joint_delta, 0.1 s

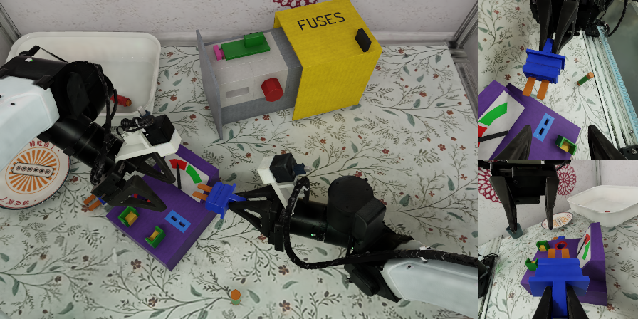R joints 37 87 25 48 -33 11, 246 2 150, 32 93 -17, 89 -35 -29, 12. L joints -11 104 85 -85 50 84, 255 123 180, -30 -72 -63, -94 13 30, 53. Camera 15 5 708, 49 -1 -87, -1 -100 0

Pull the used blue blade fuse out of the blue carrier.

R511482482543455508488 L491496489493551530499
